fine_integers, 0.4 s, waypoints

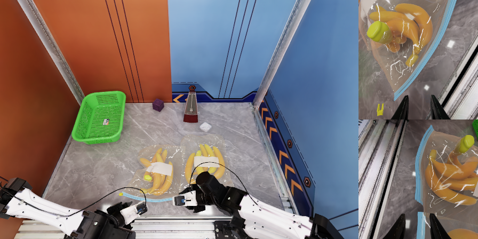R 107 -73 88, 16 73 -66, 93 11 34, 33. L 71 135 91, 64 -26 -72, -75 -44 -50, 30. Camera -132 -63 880, 65 0 -76, 0 -100 0
10714,-7342,8769,-15744,-20508,-10510,3289,7122,13529,9119,-22970,15659,-10862,2960

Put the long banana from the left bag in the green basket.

11008,-6508,10575,-15132,-20239,-11542,3372,7369,12322,9161,-19198,17184,-13042,2991
